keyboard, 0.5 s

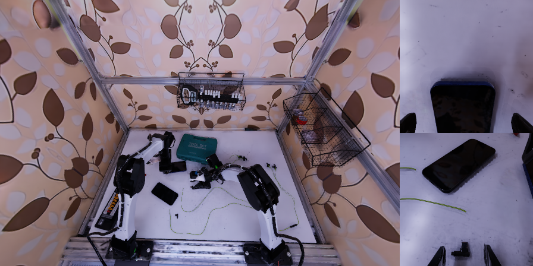R -50 862 364, -81 57 -15, -19 -2 98, 34. L -219 855 483, -6 100 -2, -14 1 99, 93. Camera 896, -1 76 66, 100 2 0

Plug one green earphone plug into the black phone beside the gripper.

R> a1 f11 s1 x1 L> a1 f15 q1
